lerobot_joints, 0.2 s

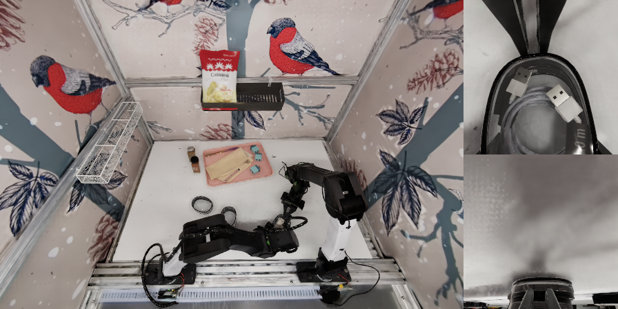R joints 10 112 69 -70 -20 39, 232 -201 28, -43 27 -86, -53 -85 0, 8. L joints -80 119 69 -4 -29 -33, 157 -155 20, 56 -42 -72, -61 -79 -2, 70. Camera -122 56 887, 65 0 -76, -1 -100 -1
{"right_j1.pos": 10.2, "right_j2.pos": 111.7, "right_j3.pos": 68.7, "right_j4.pos": -69.8, "right_j5.pos": -20.0, "right_j6.pos": 38.5, "right_grip.pos": 9, "left_j1.pos": -80.1, "left_j2.pos": 119.5, "left_j3.pos": 69.2, "left_j4.pos": -4.4, "left_j5.pos": -28.8, "left_j6.pos": -32.8, "left_grip.pos": 76}

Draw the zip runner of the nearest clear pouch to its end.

{"right_j1.pos": 15.5, "right_j2.pos": 116.5, "right_j3.pos": 75.1, "right_j4.pos": -76.8, "right_j5.pos": -13.7, "right_j6.pos": 26.1, "right_grip.pos": 3, "left_j1.pos": -80.3, "left_j2.pos": 119.5, "left_j3.pos": 69.2, "left_j4.pos": -4.1, "left_j5.pos": -28.3, "left_j6.pos": -32.5, "left_grip.pos": 70}
